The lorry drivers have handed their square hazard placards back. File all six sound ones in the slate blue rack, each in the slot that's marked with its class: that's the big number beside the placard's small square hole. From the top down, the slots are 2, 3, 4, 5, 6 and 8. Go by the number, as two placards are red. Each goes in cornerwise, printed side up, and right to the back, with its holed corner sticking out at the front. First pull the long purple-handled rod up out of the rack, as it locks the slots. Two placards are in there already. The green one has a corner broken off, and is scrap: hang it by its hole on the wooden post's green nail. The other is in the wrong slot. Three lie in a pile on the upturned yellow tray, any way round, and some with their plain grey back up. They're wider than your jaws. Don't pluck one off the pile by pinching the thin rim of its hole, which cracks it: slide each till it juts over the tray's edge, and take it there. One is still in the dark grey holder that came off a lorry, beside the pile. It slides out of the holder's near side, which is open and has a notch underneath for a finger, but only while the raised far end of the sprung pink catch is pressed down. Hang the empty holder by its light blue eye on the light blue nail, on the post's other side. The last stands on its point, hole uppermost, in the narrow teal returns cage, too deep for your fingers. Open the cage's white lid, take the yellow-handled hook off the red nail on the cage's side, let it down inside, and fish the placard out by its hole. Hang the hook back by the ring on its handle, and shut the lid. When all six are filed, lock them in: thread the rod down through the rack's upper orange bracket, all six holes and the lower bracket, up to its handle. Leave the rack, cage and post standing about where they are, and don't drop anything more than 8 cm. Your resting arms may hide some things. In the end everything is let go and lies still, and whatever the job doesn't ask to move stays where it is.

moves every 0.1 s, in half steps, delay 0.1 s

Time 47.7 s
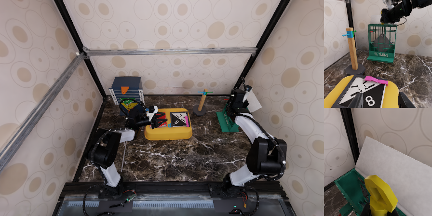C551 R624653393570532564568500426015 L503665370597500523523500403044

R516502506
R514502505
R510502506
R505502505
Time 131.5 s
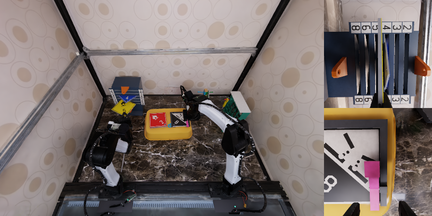C551 R542688379500597523600500502044 L434678388473500596501400500005

L494502502
hold
hold
hold
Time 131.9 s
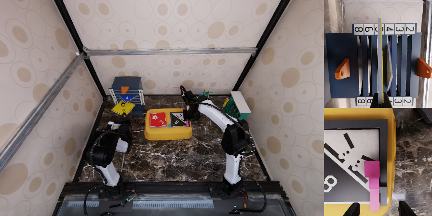C551 R542688379500597523600500502044 L433678388473500596500400500005

hold
L515496502500510500496
L528496505501518502496
L537496507501524502496
L541494506501526502496
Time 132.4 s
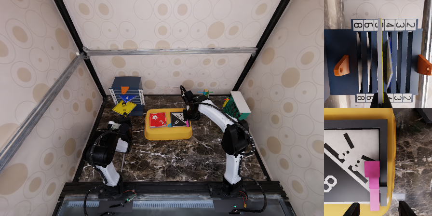C551 R542688379500597523600500502044 L436678389478500598500400500005

L538496504501524502496
L536494503501524502496
L525496502501516502496
L516496500500510500496
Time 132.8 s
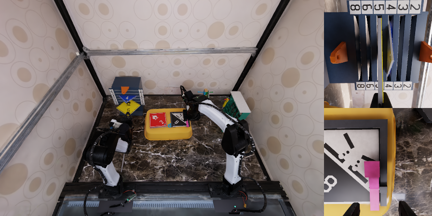C551 R542688379500597523600500502044 L441678390489500599500400500005

L508496500
L504496499
L502496499
L502496499
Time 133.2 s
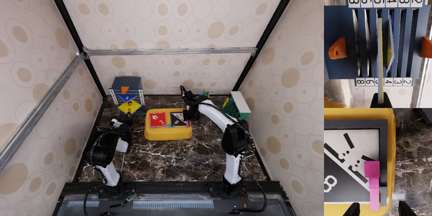C551 R542688379500597523600500502044 L441678390491500600500400500005

L502496499
L499494498
L499494498
L499492498
